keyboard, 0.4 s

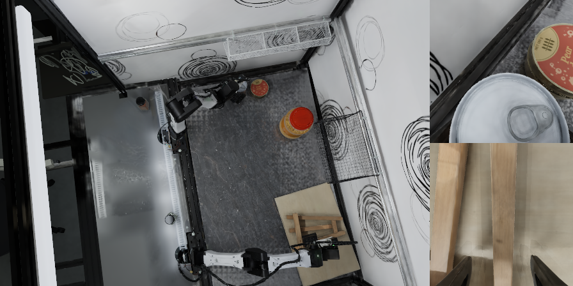R 479 1503 -257, 26 96 8, 30 0 -95, 61. L 125 1505 537, 51 68 53, 72 1 -70, 91. Camera 1537, 0 99 16, 100 0 0

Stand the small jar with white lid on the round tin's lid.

R> a3 r15 w2 L> d1 r1 w1
